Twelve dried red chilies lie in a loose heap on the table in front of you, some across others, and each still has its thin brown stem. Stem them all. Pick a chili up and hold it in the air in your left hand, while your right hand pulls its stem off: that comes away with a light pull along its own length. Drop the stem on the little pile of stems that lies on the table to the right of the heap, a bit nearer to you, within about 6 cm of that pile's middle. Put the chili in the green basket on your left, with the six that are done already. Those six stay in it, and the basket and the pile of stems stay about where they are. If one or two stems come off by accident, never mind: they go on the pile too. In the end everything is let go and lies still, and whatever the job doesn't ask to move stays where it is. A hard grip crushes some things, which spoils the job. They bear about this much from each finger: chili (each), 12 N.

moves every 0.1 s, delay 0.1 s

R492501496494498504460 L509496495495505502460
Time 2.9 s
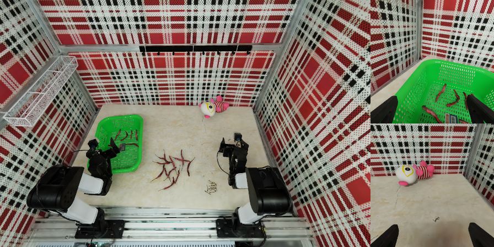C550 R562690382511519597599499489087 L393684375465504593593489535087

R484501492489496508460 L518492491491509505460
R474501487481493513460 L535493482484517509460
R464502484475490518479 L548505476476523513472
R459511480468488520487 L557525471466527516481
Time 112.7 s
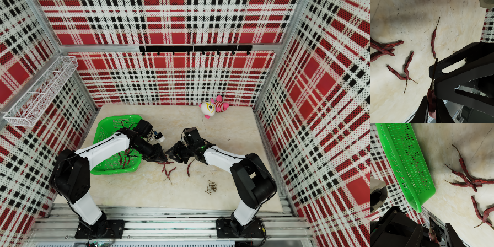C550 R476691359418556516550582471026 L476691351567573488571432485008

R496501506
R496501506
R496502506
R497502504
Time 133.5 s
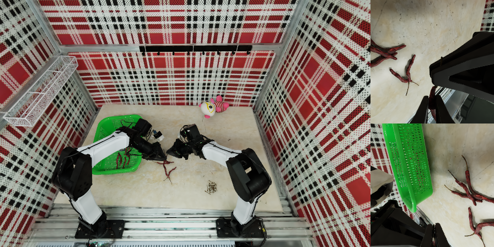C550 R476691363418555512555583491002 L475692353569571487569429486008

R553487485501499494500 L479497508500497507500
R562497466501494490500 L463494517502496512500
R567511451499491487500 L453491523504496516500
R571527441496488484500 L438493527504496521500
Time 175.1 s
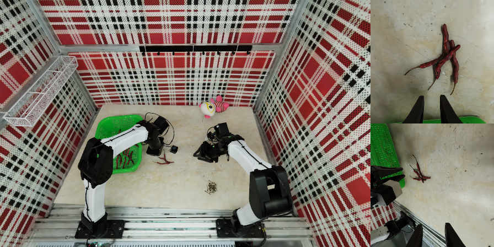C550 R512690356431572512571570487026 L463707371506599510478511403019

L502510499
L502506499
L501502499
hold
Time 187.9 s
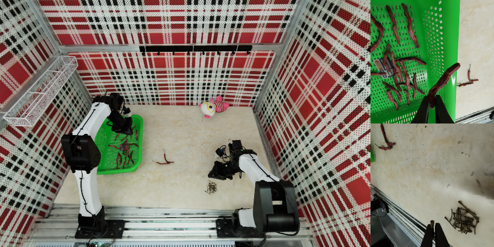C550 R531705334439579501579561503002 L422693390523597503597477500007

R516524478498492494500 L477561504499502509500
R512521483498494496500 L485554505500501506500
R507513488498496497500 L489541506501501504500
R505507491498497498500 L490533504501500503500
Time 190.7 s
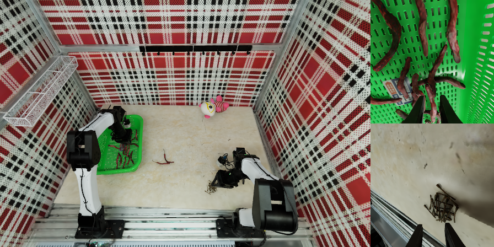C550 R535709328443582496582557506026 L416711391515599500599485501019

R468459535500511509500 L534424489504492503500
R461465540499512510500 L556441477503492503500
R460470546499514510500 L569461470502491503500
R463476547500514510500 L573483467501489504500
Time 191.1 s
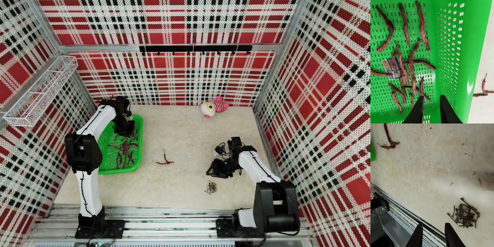C550 R527698338439579501579561500026 L428693389514599505599486505019

R465478546501513509500 L571498469501487504500
R470479542502512509500 L565511474502486504500
R473480538503510508500 L561516481505485504500
R478482531503508507500 L551520489507485503500
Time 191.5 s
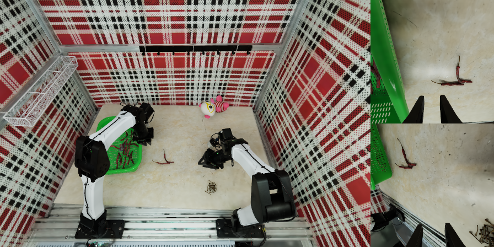C550 R518695348435576506575565491026 L452696376509600500599491511019

R481483526503506506500 L544524494508486502500
R486486520503504505500 L533527499507488501500
R490487515504503504500 L526529502506491501500
R492489511504502504500 L518526505505493501500
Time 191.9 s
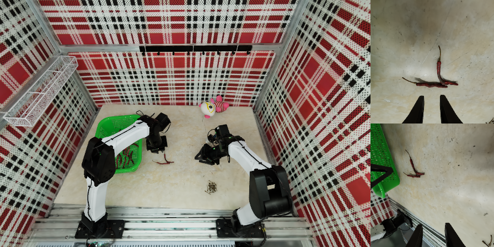C550 R514693353433574509573567486026 L467703370507600504598492519019

R493490510504501503500 L514523506505496501500
R493490509504500503500 L509515505504497501500
R493490508504500503500 L507508505504499501500
R494491508504500503500 L505504505503499502500
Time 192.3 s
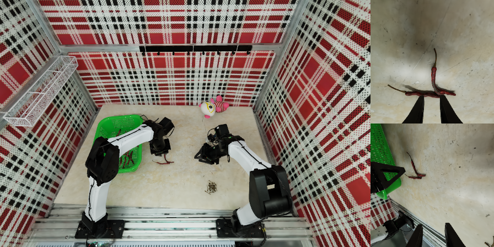C550 R514692354433573510572568485026 L470709370507600506597491524019

R496493506503500502500 L503504504502500502500
R498496504 L502504503502500502500
R499498502 L503503503502500502500
L503502503
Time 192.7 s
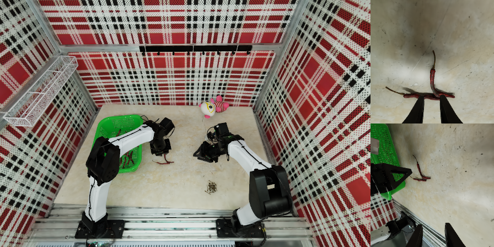C550 R512690356431572513570570487026 L470710370507600507597492524019

L502501502
L501499503
L501497503
L501497502
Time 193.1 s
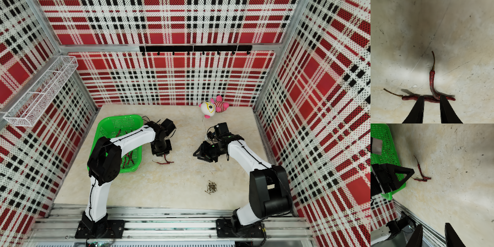C550 R512690356431571513570570487026 L470711370505600507597493524019

L501497502
hold
hold
hold
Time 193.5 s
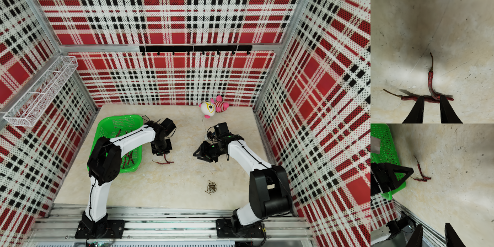C550 R512690356431571513570570487026 L471710371506599508597492524019

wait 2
L499505499498501502500
L499510499497503503500
L500517498496503504500
L498522496495502504500
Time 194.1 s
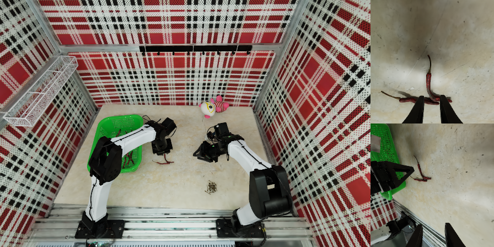C550 R512690356431571513570570487026 L471711372505600508597493524019

L497521495495502504500
L498518496496502504500
L499513497497502503500
L500509498497502502500
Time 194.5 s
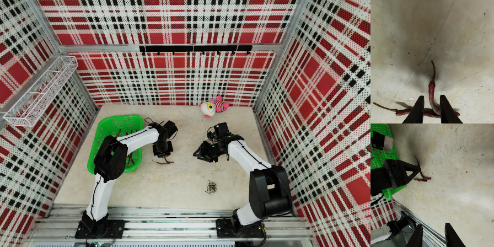C550 R512690356431571513570570487026 L471718371502600503597497524019

L500505498498502501500
L500503497
L499502496
L499502496
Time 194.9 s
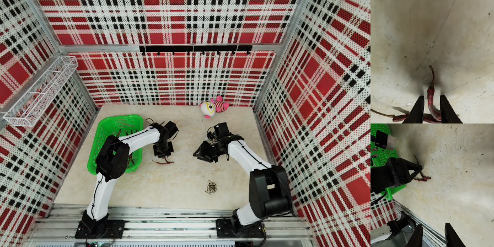C550 R512690356431571513570570487026 L471719372501600503597498524019

L499502496
L499502496
L499502496
L499502496
L499502497
L499502497
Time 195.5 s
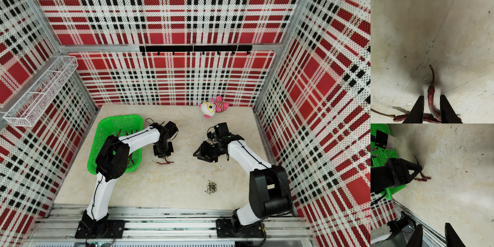C550 R512690356431571513570570487026 L471719371501600502597498523019

L499502498
L499502498
L499502498
L500501499
L500501499
L500501499
L500501499
hold
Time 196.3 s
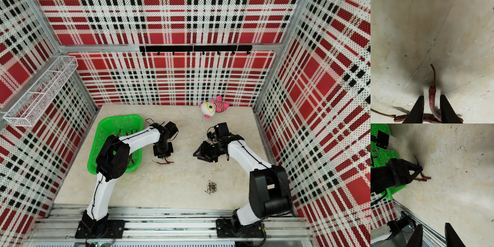C550 R512690356431571513570570487026 L471719371501600502598499522019

hold
L500500499500500500488
L500500500500500500488
L500500500500500500494
hold
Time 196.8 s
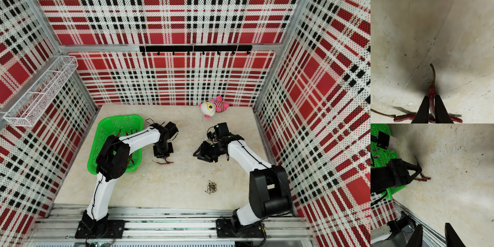C550 R512690356431571513570570487026 L471720371501600501598499522006

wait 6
L500492500
L500484500500500500508
R492499501502500502500 L501469499501503494500
R483497501504499504500 L503456499501506487500
R469495503507499507500 L505444495503512476500
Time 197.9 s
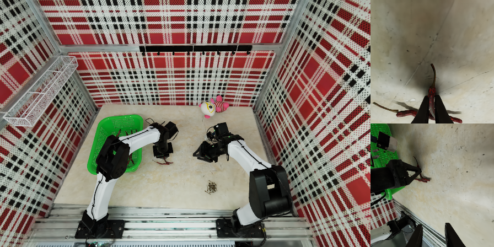C550 R510690356430571513570571489026 L471718369502600498598498520006

R460495505509500509500 L506436490504516467500
R455492507510501511500 L507439482504519461500
R453488512512502513500 L513446478505521457500
R458487515512503512500 L519457473505522458500
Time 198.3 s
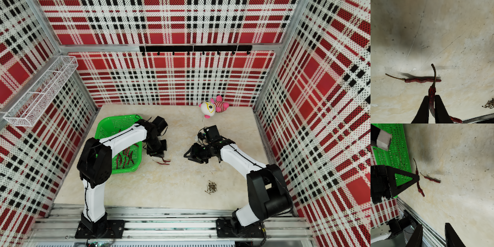C550 R497690355424564514564576498026 L469703362531595495595469507006

R463489515511503511500 L521462471506522458500
R472492514509504509500 L521466478507518463500
R479494512507504508500 L519468484507515468500
R488495510505504506500 L516471496508510477500
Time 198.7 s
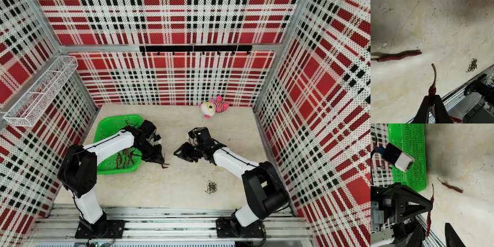C550 R487688357420557519558581504026 L472699352555582486583444495006

R494496509503503504500 L512475502508506484500
R498498506502503502500 L507478505508503489500
R500499504501503501500 L504480505507502491500
R500499504 L503481506506501493500
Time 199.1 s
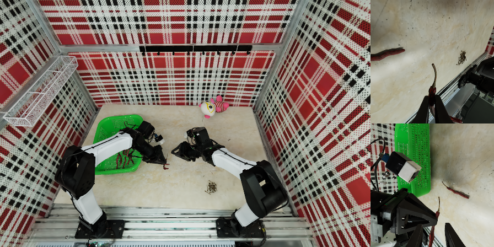C550 R485687358418554521556583505026 L474696351563576484575435490006

R500499503 L503482506506500493500
L502485506505500495500
L502489504504500496500
L501496502
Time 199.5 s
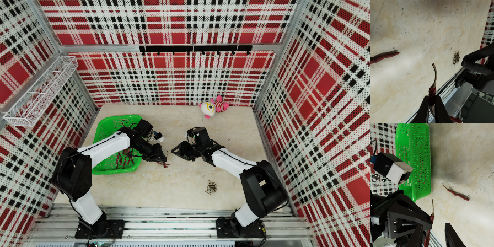C550 R485686359418553523556583505026 L475692352567573487572432486006

hold
hold
hold
hold
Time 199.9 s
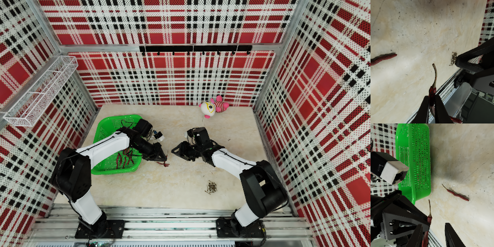C550 R485687359419553523555583505026 L475691352568572487571431485006

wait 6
R494502501500498500500
R487504502500496499500
R482506503499495499500
R480507506499495499500
R483505507500496499500
R486503507500497500500
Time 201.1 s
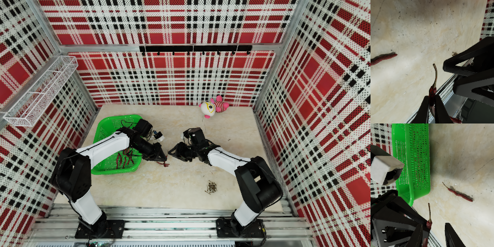C550 R480689359418555519556582505026 L475692352568572487571431485006

R489502506500497500500
R490502507
R490501506
R490501505501497500500
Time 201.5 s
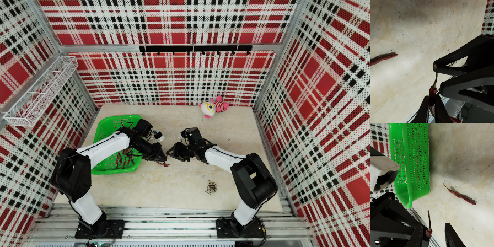C550 R478691359419556517557582505026 L475692352568572487571431486006

R491500506
R493498507
R495498506
R496498505
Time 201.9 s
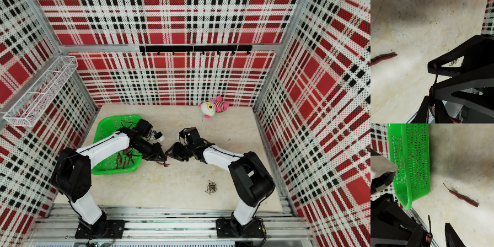C550 R476692360419556516557582505026 L475692352568572487571431486006

R496498504
R496498504
R497498504
R498499502
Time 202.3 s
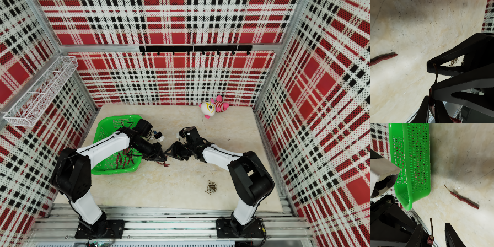C550 R476691361418556516557582507026 L475692352568572487571431486006

hold
hold
hold
hold
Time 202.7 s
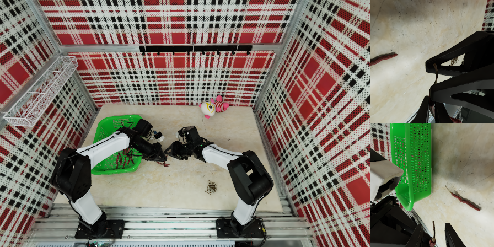C550 R475691361418555516557582507026 L475692352568572487571431486006

hold
hold
hold
R500500500500500500479
R500500500500500500479
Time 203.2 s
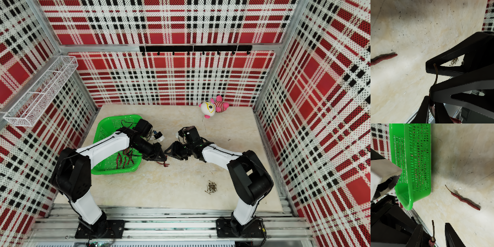C550 R475691361418555515557582507021 L475692352568572487571431486006

R500500500500500500490
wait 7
R501500501
R501500502
R502500505
R503499507
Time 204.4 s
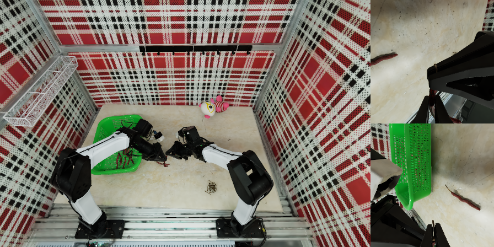C550 R475691361418555515557582507002 L475692352568572488571431486006

R503499509
R505498512
R514493508 L502500499
R524489504 L502500498
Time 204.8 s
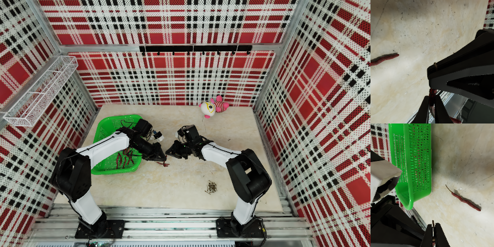C550 R475691362418555512556582507002 L475692353568573488571431486006

R540488494500501497500 L490498500500500503500
R552486481499500495500 L479496503500499506500
R561496461497496491500 L460494509502497511500
R566509447495494488500 L446490515504496515500
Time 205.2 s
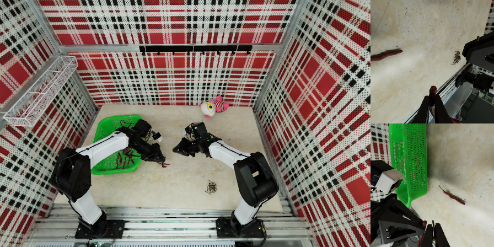C550 R487688363420557516559581507002 L472693352566574486573433489006

R569524438492492485500 L431488519506496520500
R570531433491492484500 L420488518507496524500
R569533432491491484500 L413490516506496527500
R567532432491491484500 L409493514506497529500
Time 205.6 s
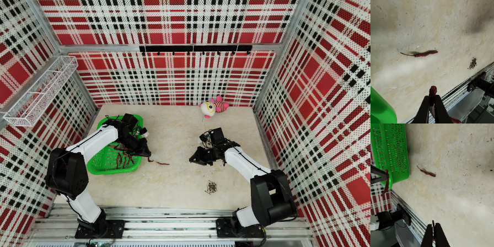C550 R508692349428568511569572505002 L451691359552585494585447494006

R559534438492491485500 L411503513505497529500
R552537442492491486500 L414514512505498529500
R539539451493491488500 L433532509503499524500
R530538459494492490500 L449546508502500520500
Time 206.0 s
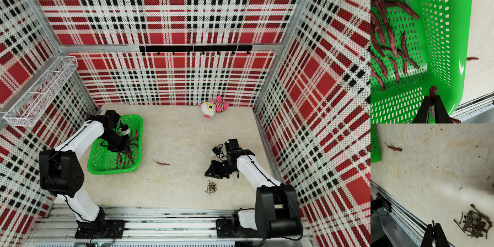C550 R527703333438578502578562504002 L422694365527596501596473500006

R519532470496493493500 L469552506501502513500
R514526478497495495500 L481550509503502508500
R509518485498497497500 L487537512505502505500
R506511489 L491527513506502504500
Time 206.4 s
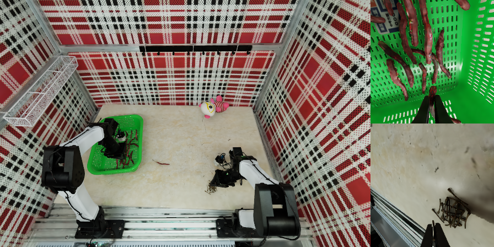C550 R532710327442581497581558508002 L416709363518598498598482500006

R503507490 L493515513505501503500
R502505490 L494508510504501502500
R502505489497501499500 L495504507503501502500
R502505488496501499500 L495503505
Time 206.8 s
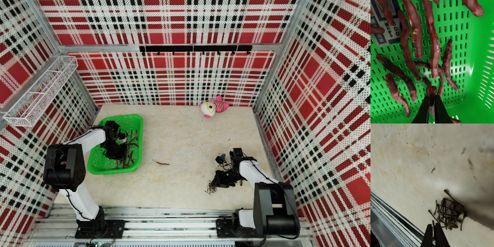C550 R532711327443582498581557510002 L415713365517598501599483499006

R502504490497501499500 L495503503
R502501495 L495503502
R501499497 L496503501
R500499497 L497502501
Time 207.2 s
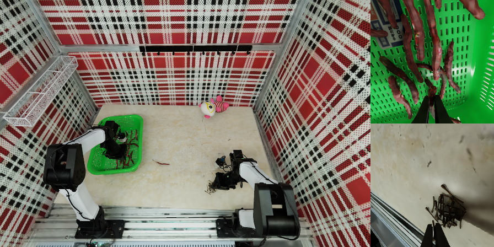C550 R533712326443582497582557508002 L415713366516599502599484498006

R500500497 L499502500
R500500498
hold
hold
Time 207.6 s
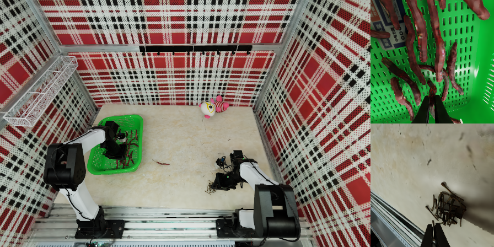C550 R533712325443582496582557508002 L414714366515599502599485498006

hold
hold
R500500500499500500525 L500500499500500500514
R500500501500500500525 L500500499500500500514
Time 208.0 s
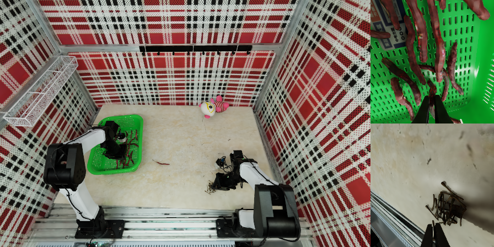C550 R533712325443582496582557508007 L414714366515599502599485498009

R500500501500500500515 L500499500500500500508
hold
hold
hold
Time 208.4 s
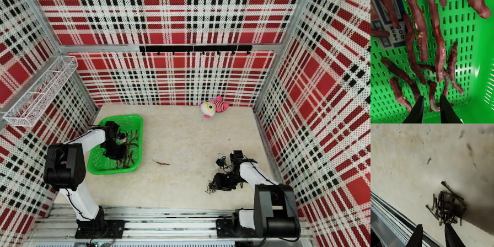C550 R533712325443582496582557508026 L414714365515599501599485498019

R499493502500501501500 L501488502502507501500
R499486502500502502500 L502477502503515501500
R496476507500504503500 L503460502504526503500
R493467512502505504500 L505445502506535503500
R485462522502507506500 L511436498507542504500
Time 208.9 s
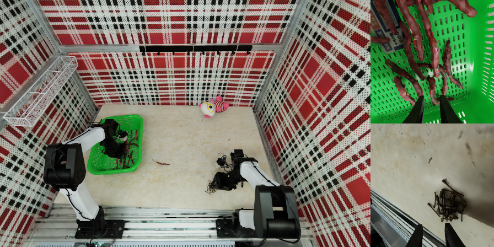C550 R533709325443582496582557505026 L414709367514599501598486484019

R478462527501508508500 L519434493507546505500
R470467534500509509500 L533444488506548505500
R466472540499510510500 L543456486505548505500
R466477543499510510500 L551474484504547506500
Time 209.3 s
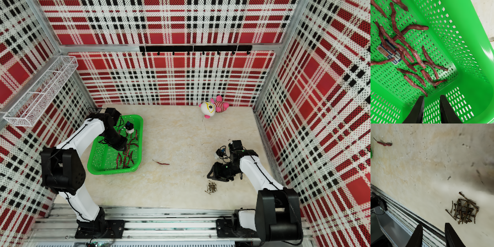C550 R528699334440580502580560500026 L421693368511599505582493444019

R468478546501510510500 L554485486505546506500
R471479543502510509500 L554495490506545505500
R472480540503509508500 L553501494507544504500
R475482535503507508500 L551511499508544504500
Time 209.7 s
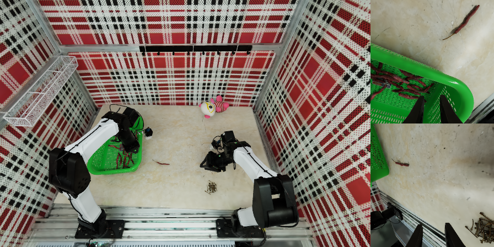C550 R520695345436576506576565491026 L438690363508600503547499412019

R478483531504506507500 L551521502508544504500
R481485526504504506500 L547531503508545504500
R483486522504503506500 L542538502508544504500
R487488516504501505500 L534540502507536503500
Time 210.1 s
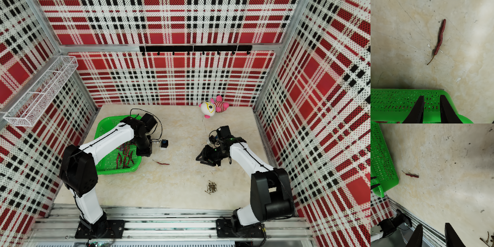C550 R515693353433574510572567485026 L455698362506600506498506400019

R490490512504500504500 L529537503506528502500
R492491509504499503500 L523528505505517500500
R492491508505498503500 L519521505504509499500
R492492508505498503500 L513512504503505498500
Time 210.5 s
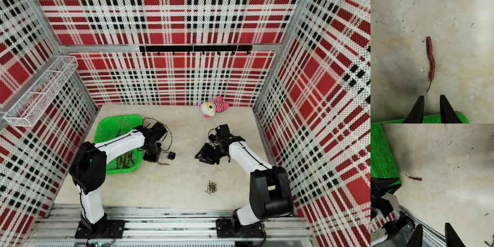C550 R515692354433573511572568483026 L461708362505600508477509403019

R492492507505498503500 L509506502502503499500
R493493506504498503500 L506503499
R495495505503499502500 L505503498
R497497502 L504503497
